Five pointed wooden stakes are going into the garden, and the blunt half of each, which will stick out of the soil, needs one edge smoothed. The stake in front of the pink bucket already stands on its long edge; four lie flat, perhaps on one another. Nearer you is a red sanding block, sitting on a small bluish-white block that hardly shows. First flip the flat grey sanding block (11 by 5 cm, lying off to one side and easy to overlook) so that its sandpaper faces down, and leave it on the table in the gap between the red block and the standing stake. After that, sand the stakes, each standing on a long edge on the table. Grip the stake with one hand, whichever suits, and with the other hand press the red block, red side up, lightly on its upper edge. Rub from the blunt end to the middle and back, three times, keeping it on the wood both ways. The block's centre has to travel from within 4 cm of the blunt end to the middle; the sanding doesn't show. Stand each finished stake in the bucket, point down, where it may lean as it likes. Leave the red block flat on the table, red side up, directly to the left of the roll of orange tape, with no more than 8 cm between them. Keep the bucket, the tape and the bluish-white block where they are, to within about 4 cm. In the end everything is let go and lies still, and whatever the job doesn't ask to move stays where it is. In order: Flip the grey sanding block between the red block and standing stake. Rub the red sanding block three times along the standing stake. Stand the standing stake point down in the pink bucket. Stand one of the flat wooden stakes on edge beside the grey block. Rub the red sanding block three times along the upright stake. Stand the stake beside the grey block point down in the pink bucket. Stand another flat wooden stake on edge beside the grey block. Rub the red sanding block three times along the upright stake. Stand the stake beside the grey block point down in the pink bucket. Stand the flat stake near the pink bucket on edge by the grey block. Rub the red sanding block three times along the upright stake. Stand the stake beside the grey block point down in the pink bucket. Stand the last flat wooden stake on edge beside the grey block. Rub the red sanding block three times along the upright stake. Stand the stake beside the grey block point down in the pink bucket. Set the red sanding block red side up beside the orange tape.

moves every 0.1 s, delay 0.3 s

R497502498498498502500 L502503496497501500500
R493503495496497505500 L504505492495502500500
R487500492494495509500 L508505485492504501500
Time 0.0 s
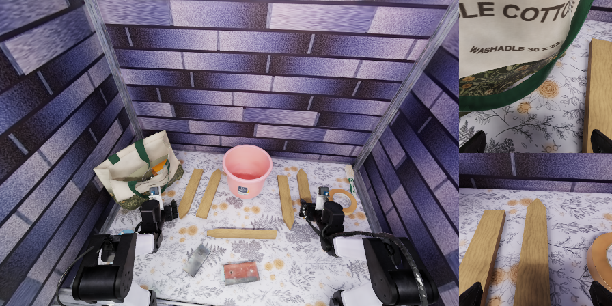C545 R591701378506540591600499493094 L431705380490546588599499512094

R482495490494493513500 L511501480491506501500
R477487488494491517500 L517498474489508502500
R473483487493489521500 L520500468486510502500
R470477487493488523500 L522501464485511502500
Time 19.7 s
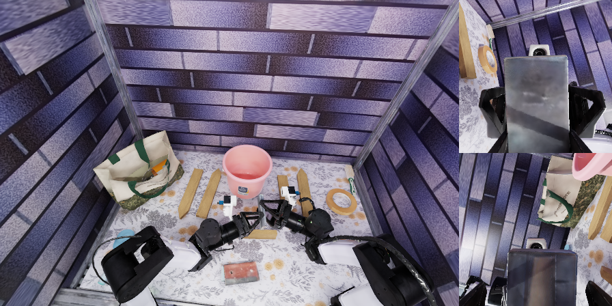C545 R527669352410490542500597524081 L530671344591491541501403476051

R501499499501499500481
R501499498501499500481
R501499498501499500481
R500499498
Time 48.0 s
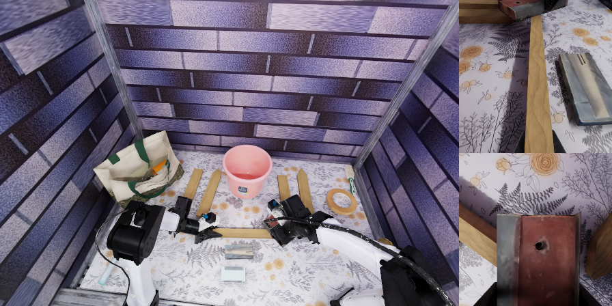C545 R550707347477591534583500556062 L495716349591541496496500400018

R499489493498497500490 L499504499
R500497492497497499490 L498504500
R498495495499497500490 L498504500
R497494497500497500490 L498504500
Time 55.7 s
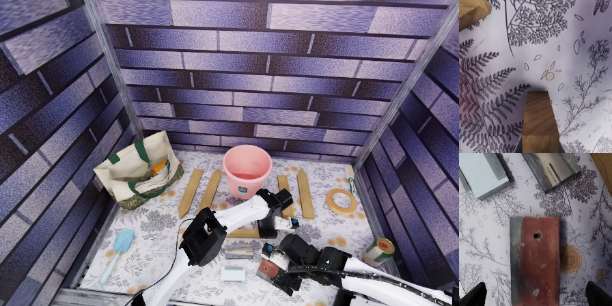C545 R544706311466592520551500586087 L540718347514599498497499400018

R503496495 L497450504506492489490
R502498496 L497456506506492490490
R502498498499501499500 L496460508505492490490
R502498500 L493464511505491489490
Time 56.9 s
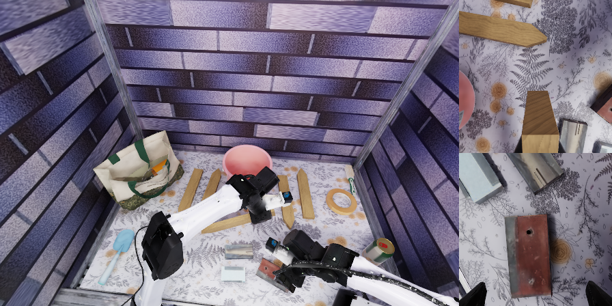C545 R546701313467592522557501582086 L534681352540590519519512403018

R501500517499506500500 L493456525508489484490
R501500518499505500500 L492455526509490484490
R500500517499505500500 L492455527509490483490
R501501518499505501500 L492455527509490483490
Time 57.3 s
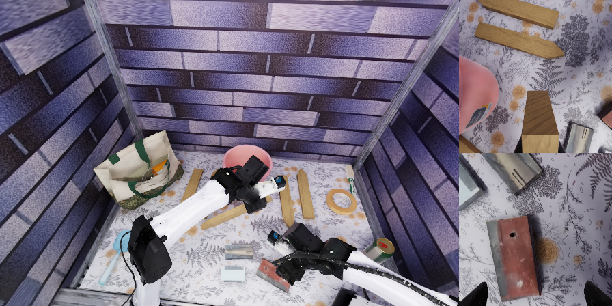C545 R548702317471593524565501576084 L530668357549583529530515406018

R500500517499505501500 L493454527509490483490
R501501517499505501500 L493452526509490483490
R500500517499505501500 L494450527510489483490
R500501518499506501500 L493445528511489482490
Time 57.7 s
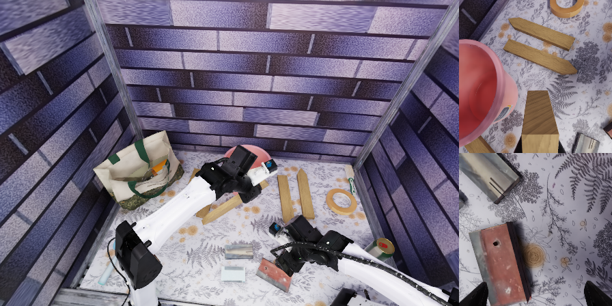C545 R550702323474593525571501570084 L527656363556573539542516411018

R500501518499506501500 L493439529513489481490
R500501518499506501500 L491436529514489481490
R501501518499507501500 L490435529514489481490
R501501518499507501500 L489436529514488481490
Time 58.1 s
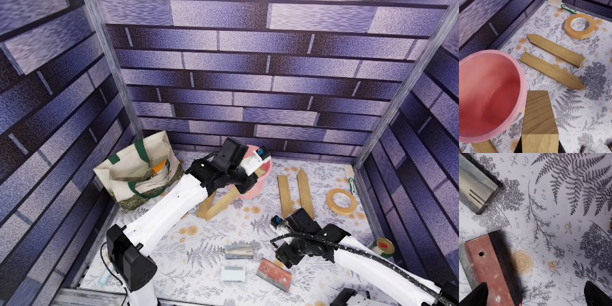C545 R551702328477594526576501565084 L524646369560564548552514416018

R502501518499507500500 L488436529514488481490
R502501518499507500500 L487437528514488482490
R503502519499508500500 L486435528514488482490
R503503520499508500500 L486435528514487482490
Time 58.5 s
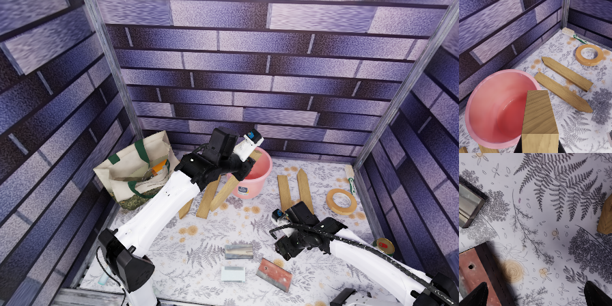C545 R553701334479594526581502559084 L521633375563551558562512422018

R504503520499508500500 L486438530514487482490
R504503521499508500500 L488443532514487482490
R505503522499508500500 L489448536513488482490
R504504522499508499500 L491454538513488483490
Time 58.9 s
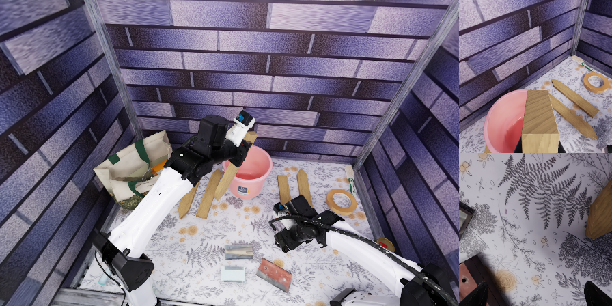C545 R554701339481594527585503552084 L517617380564536568570508429018

R505505524499509499495 L496458543515489483490
R506506527499510499495 L500458545517490483490
R506506522499508499500 L501465539515492485490
R506506523499509499500 L506473543516494486490
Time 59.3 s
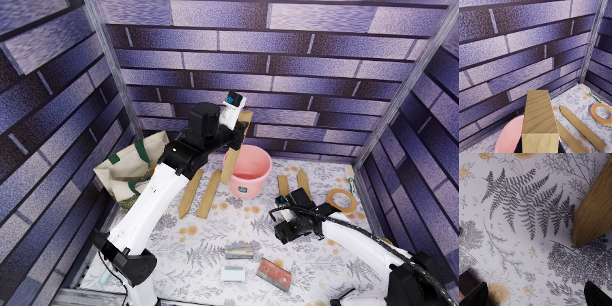C545 R555702346483595527589503545083 L514602386561520576578504437018

R506506524499509499500 L510479546518494486490
R506505520499508499500 L509482539516495488490
R507506522499508499500 L511491541515496489490
R507507524498509499500 L512495540514497490490
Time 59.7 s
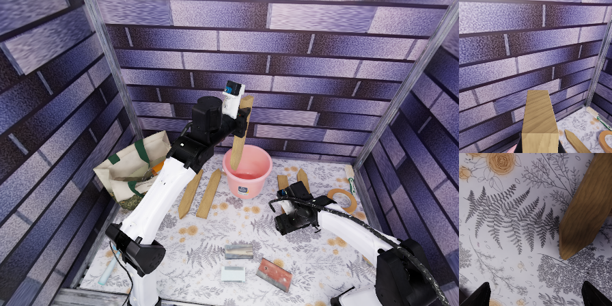C545 R557702353486595527593503536079 L516596395559505581581500441018

R506507519498508499500 L508491532513497491490
R507508520497509498500 L506494529511497493490
R508508520497510498500 L504495526509497494490
R510509527497511498500 L501491521509496494490
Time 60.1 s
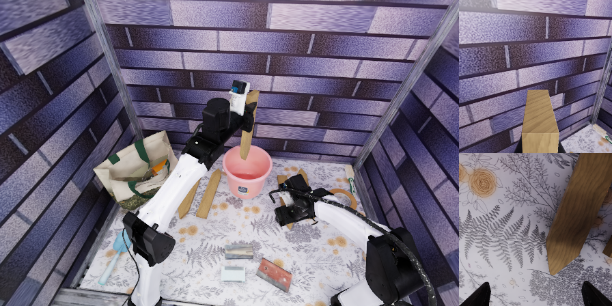C545 R559703360489595528596503528079 L522598405558495581581500442018

R512511527496512498500 L499492518507496495490
R512511526495512498500 L497495515506496496490
R511511526495513498500 L496494513506497496490
R511511526496512498500 L496494512505497496490
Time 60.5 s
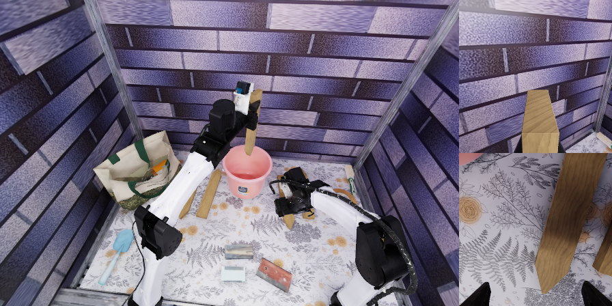C545 R561703369492596529598502518079 L525599410558491581581500442018

R511513525495512498500 L496495512505497496490
R511515522495511498500 L496496512505497496490
R510517521496509498500 L496495512505497496490
R508519514496507498500 L497500512504497497490
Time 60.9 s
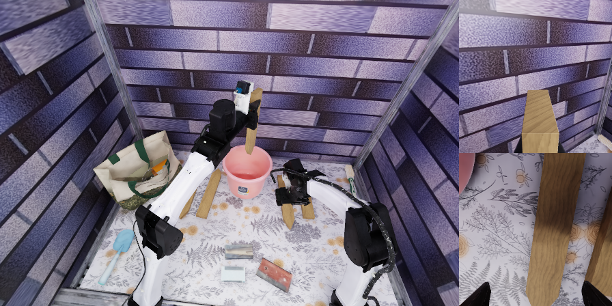C545 R563704379496596528600502506079 L526599410558490581581500442018

R506519511496505498500 L499505511502498498490
R505517506496503498500 L502513510
R505515503497502498500 L505521510500500500490
R505513499497501498500 L508535513497500501490
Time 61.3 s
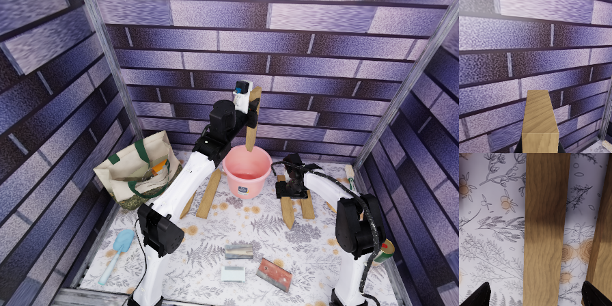C545 R565706387499596527600502497079 L525599413556486582582500443018

R504511498497501498500 L509542515496500503490
R504511498497501498500 L508538514496500502490
R504511498497501498500 L509540515496500502490
R503511498497501499500 L509541515496500503490
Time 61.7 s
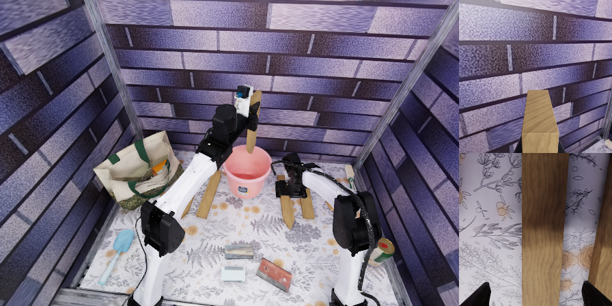C545 R566708389499596527600502496079 L526606416556488582583500444018

R503510498 L509540514496500503490
R502506499 L509543514496500503490
R501503499 L509546514496500503490
L508541512497500502490
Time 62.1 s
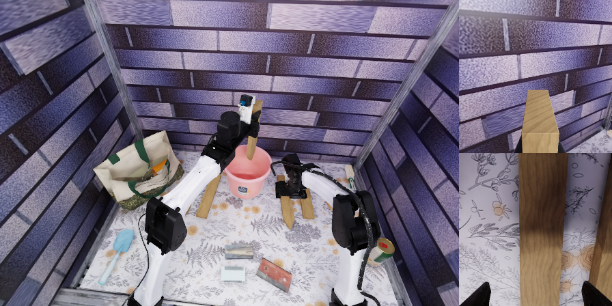C545 R566709388500597525600501495079 L529617420556493583583499444018

R500502500 L508542511497500502490
R500503502 L508542511497500502490
R500503502 L506531507
R500506505501500500500 L505534506
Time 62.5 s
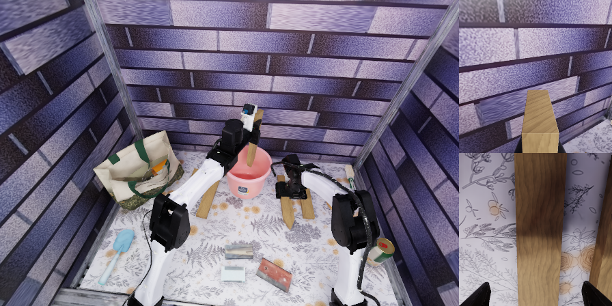C545 R567710388501597525600501495079 L531630424556499583583499444018

R499508507 L504536504499500501490
R499506508 L504528503
R499509508 L504529504498500502490
R500510508 L504527503
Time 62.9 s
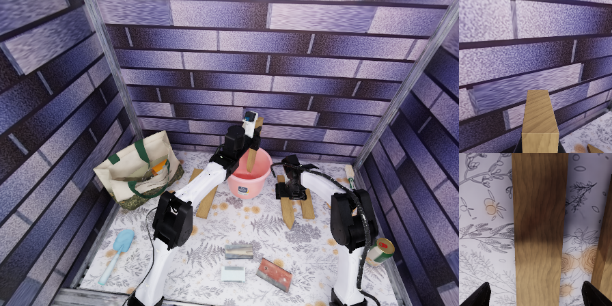C545 R567712388501597523600500495079 L533641426556502583583499444018

R500510508 L504526502498500502490
R500510507 L504527503497500502490
R500508506 L504526503497500503490
R499507504 L504523503497500502490
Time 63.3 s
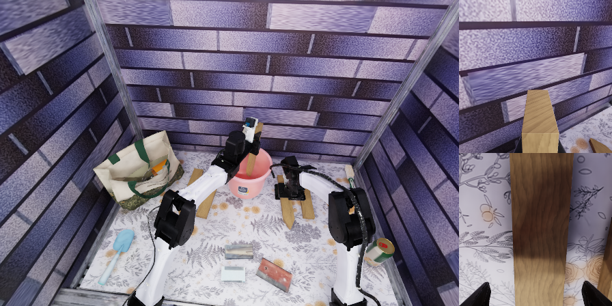C545 R567715390501597523600500494079 L533648427556504583583499444018

R500507503 L504520502497500502490
R500506502 L504517501498500502490
R500507500 L504515502497500502490
R500507499 L504515502497500502490
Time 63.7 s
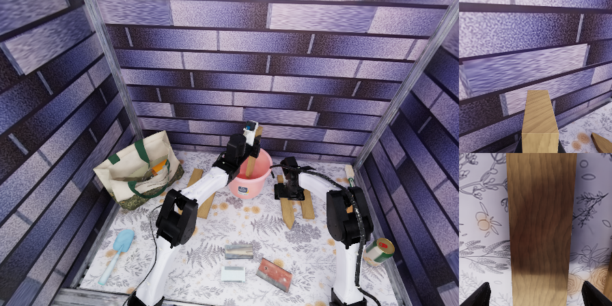C545 R567717392501597525600500494079 L534654429556507583583499444018

R501506498 L505514503497500502490
R501506498 L505510502
R501506498 L504506502
R500505498 L504503500
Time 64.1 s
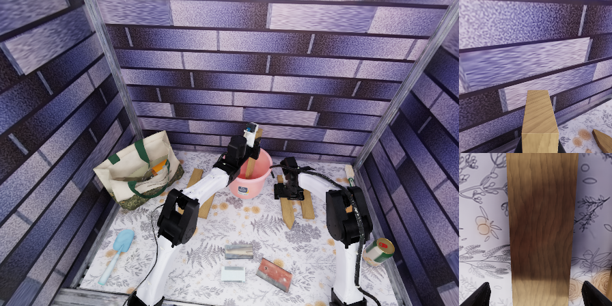C545 R567718392501597525600501494079 L534657429556509583583499444018

R500505498 L503502500
R500504498 L503502500
R500503499 L503503500
L503503499
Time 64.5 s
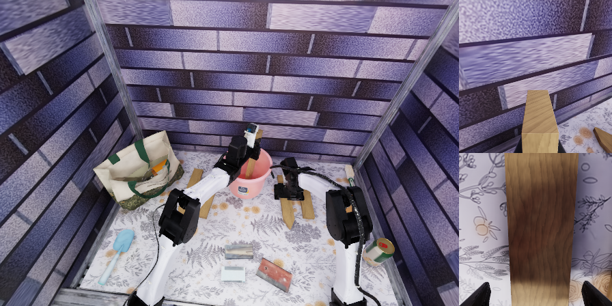C545 R567718392501597525600501494079 L535659430555510583583499445018

L502503499
L501502499
L501501500
hold
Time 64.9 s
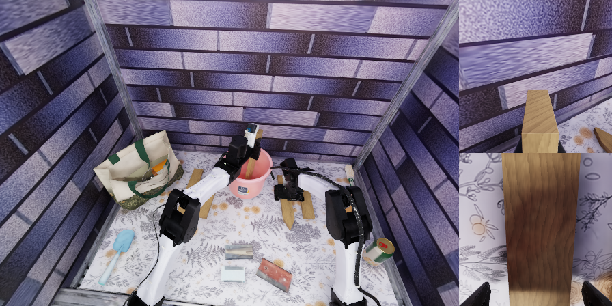C545 R567719392501597525600501494079 L535659430555511583583499445018

hold
hold
hold
hold
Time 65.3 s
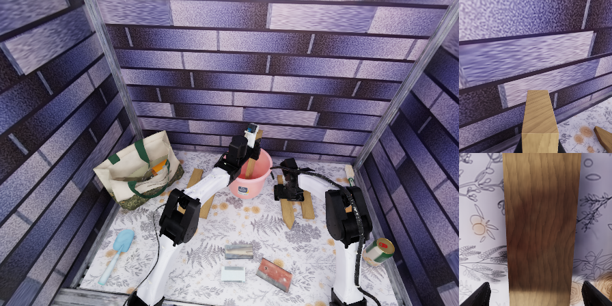C545 R567719392501597525600500494079 L535659430555511583583499445018

R500500499499500500500
hold
R500499498499500500460 L500499500501500500514
R500499498499500500460
R500494496498500500469 L500500500501500500527
R500490494498500500482 L500500500500500500515
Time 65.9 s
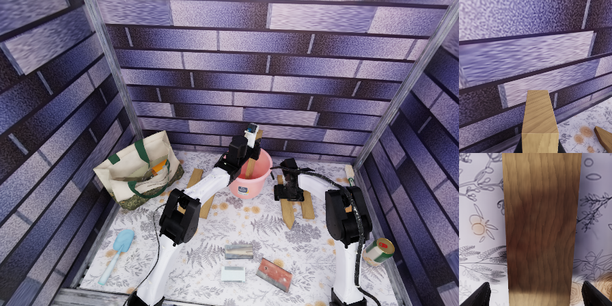C545 R567720392501597525600500494070 L535659430555511583583499445018

R499482491498500501482 L500500499500500500533
R498473488499500502482 L500500499500500500526
R496460481500500505490 L497498494501500500513
R494449476502500509490 L494496490
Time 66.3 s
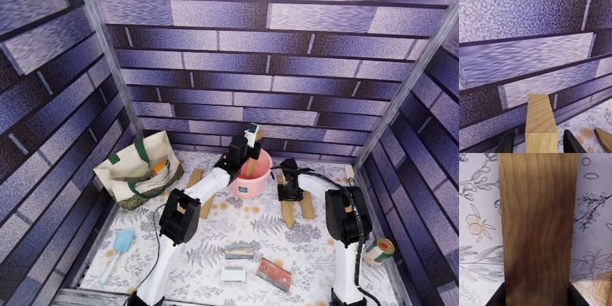C545 R567720392502597525600500494048 L535659430555511583583499445050

R494453483504500509490 L494496489
R493454482506501512490 L490487483
R493457478507501514490 L486473477504500498500
R493461475506501514490 L485466474505500497500
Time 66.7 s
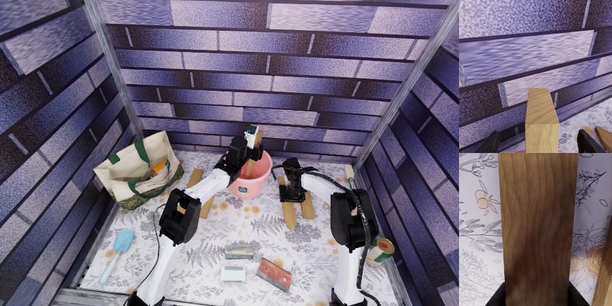C545 R567713386498598522600503495048 L534662430555512583583499445070

R490455476509502516490 L483463470505500496500
R488454477510503519490 L482467467504499496500
R488456474510503520490 L482474465502499496500
R485455475510503521490 L482477460501499495500
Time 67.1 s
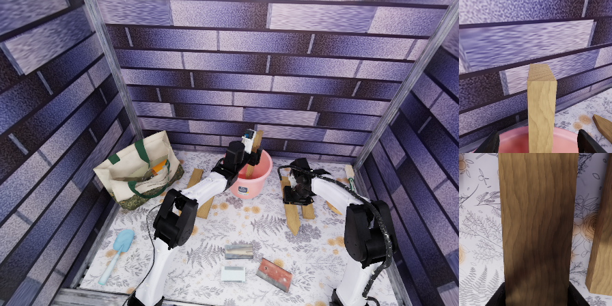C545 R566704378489596525599513495048 L531663425555514583584499445070

R481454476511503521490 L483479456500499494500
R479458478510503520490 L485481457500498494500
R476459480511504520490 L486480457500498493500
R472460483511504521490 L486482456499497493500
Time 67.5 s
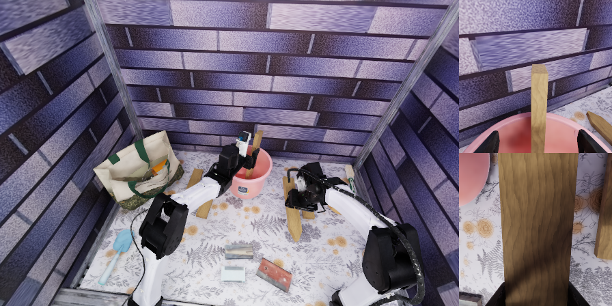C545 R565695368475592531596528493048 L525659415554513583584497446070

R470460484511504521490 L485486454498497493500
R465459486512503522490 L485488453497497493500
R462458489512504522490 L485488453497496492500
R461458491513504522490 L484491453496496493500
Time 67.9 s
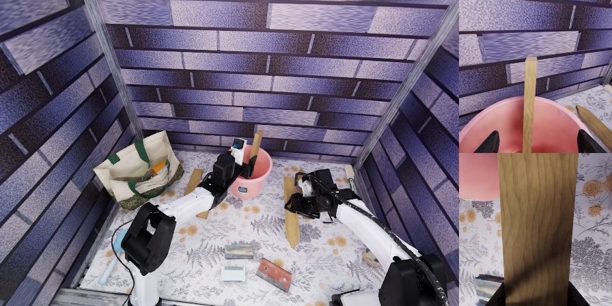C545 R560687360463584539590543492048 L521656403553512584585493448070

R458458494513504522490 L483493453496496493500
R457457495514504523490 L482495453496496493500
R457456497514504523490 L481499453495495494500
R458457499514504522490 L481502453494495495500
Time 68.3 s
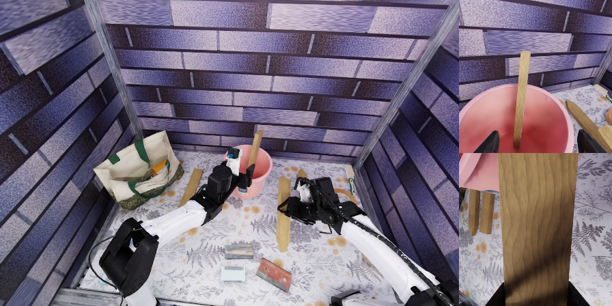C545 R550680354452574546581558493048 L517653388552511585585486450070

R459458501514504522490 L480504454493495495500
R458459502514504522490 L478507455493495496500
R463461501513504520490 L477509455493494496500
R467462502512503518490 L477511455493494497500
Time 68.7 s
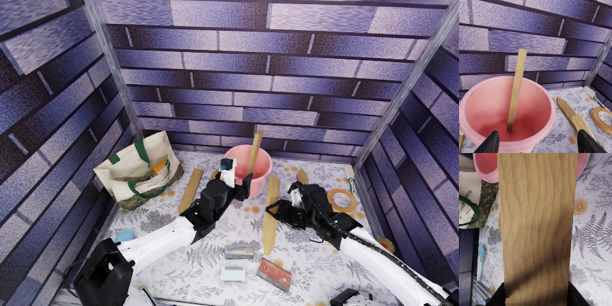C545 R537675350441562551571570497048 L513650374550510586585479452070

R472464502512503516490 L478511457493494497500
R477470501510502513490 L478514457493493496500
R481477500508501510490 L479517457493492496500
R485480500506500508490 L480519461493492496500
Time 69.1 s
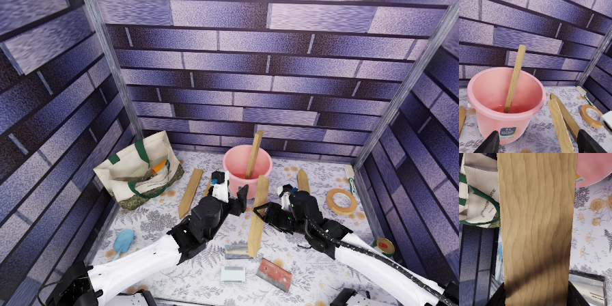C545 R526672348434552554562578501048 L509647359549509587585472455070

R490480501506501508490 L482522463494492496500
R493479502506501507490 L483525463494492495500
R495479503506501507490 L485527465494492496500
R495478503506501507490 L488529466495493496500
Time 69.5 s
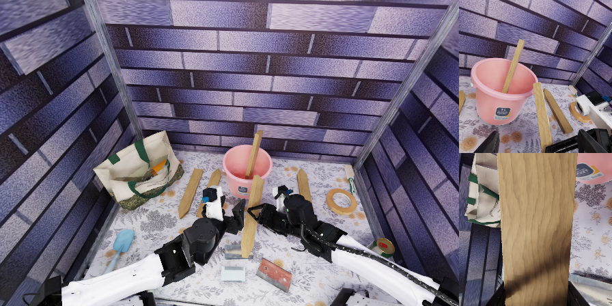C545 R521671347432548555559581503048 L505647345547508588583463459070

R495478503506500507490 L490530468495493496500
R495478503506500507490 L491531470496494497500
R495480502506500506490 L490523482497494498500
R496483501505500505490 L490520488498494499496
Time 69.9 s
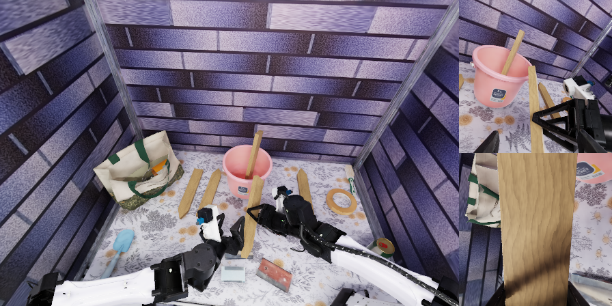C545 R521671347431548555559581503048 L505652332546509588581456462070

R498487500503500503490 L492519489498496500500
R500492500 L495521487498498501500
R500496500 L496522487498499502500
R500498500 L495520491499498503500
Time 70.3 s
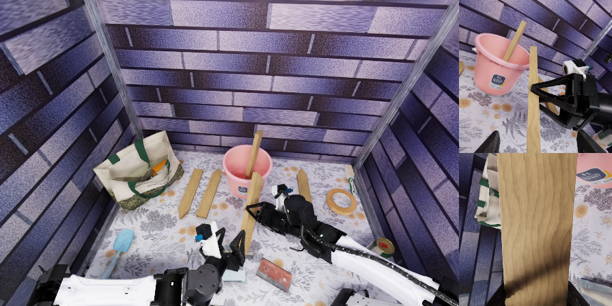C545 R520667348430542557555583506048 L505656324545509589580451465068

L495519493499499504500
L496518494499499505500
L496517494499500505500
L497518493500501506500
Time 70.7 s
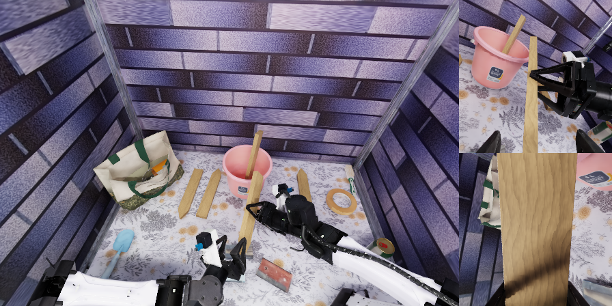C545 R520666348429541558554584507048 L506659320546510588578449465067

L497517494500501506500
L496517496500500506500
L494515499500499506500
L493514500500499506500
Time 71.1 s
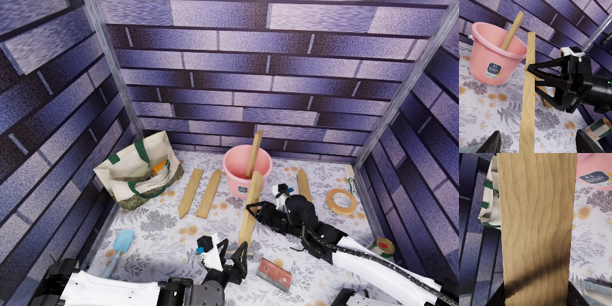C545 R520666348429541558554584507048 L507660317547510588578448464067

L493513500500499506500
L493513500500500506500
L494512500500500505500
L495508500500500503500
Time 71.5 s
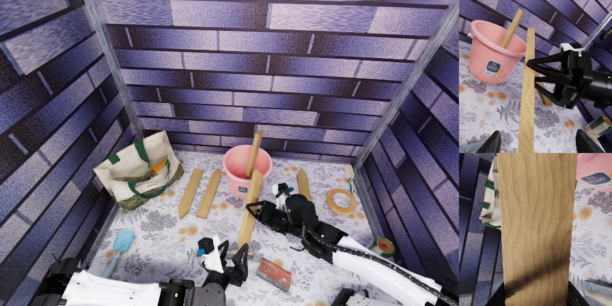C545 R520666348429541558554584507048 L507661317547510587578448464067

L498502500
hold
hold
hold
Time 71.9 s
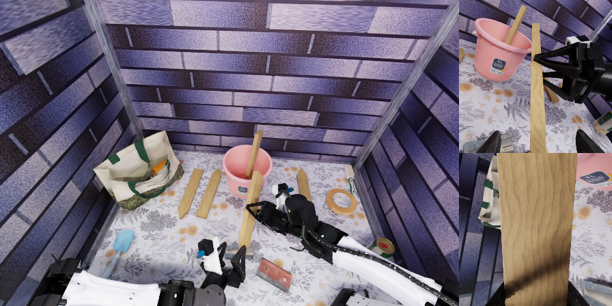C545 R520666348429541557555584507048 L506664317547513588580452464067

L503499501
L506499503500501498500
L511501507500502497494
L516504510500503497494
L519509515500503498490
L521509516501503498493
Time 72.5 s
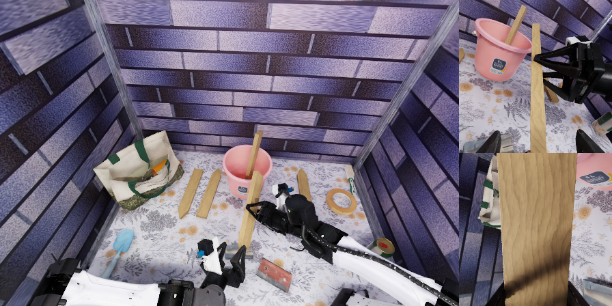C545 R520666348429541557555584507048 L506664317547512588580452464065

L518505512501503498500
L516504510501503498500
L514502509501503497500
L512504510
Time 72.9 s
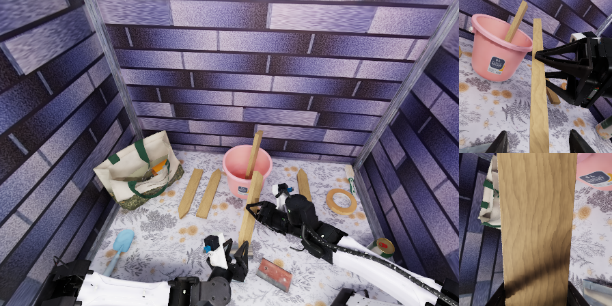C545 R520666348429541557555584507048 L510668322546513588580452465055

L510504508500502499500
L509504507
L508504506500502500500
L508504507
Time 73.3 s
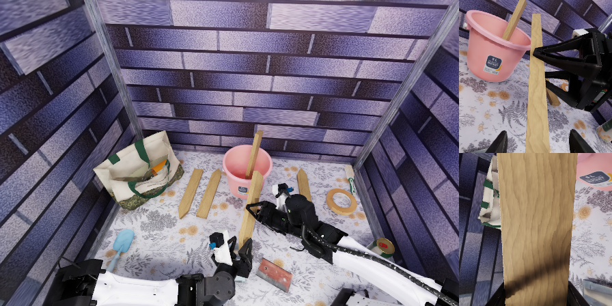C545 R520666348429541557555584507048 L513670324546512588580451465055

L507502505
L506502504501501501500
L506502504
L505502504
